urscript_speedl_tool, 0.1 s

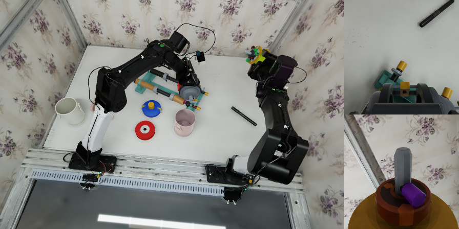R 377 544 587, 6 20 98, -34 92 -17, 60. L 113 663 579, 70 71 -1, 6 -7 -100, 77. Camera 839, 2 87 50, 100 -2 0

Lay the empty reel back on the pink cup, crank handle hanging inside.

speedl(in_tool([0.000, 0.000, 0.000, 0.00, 0.00, 0.00]), a=5) # right
rq_move(96) # right
speedl(in_tool([-0.012, -0.007, 0.008, 0.01, -0.03, -0.02]), a=5) # left
rq_move(29) # left
